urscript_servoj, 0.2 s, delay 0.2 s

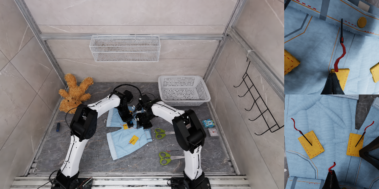R joints 32 113 80 -48 -26 -84, 304 -34 63, -10 44 -89, 90 43 11, 0. L joints -30 134 108 -64 17 32, 364 31 26, -14 -23 -96, -87 -43 24, 0. Camera -120 -49 883, 65 -1 -76, -1 -100 1
servoj([0.5548, 1.9790, 1.3969, -0.8301, -0.4455, -1.4661]) # right
rq_move(254) # right
servoj([-0.5263, 2.3318, 1.8792, -1.1165, 0.2966, 0.5602]) # left
rq_move(255) # left

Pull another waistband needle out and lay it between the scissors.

servoj([0.5468, 1.9206, 1.3285, -0.8548, -0.3702, -1.4345]) # right
rq_move(255) # right
servoj([-0.5295, 2.3756, 1.8956, -1.1221, 0.2951, 0.5657]) # left
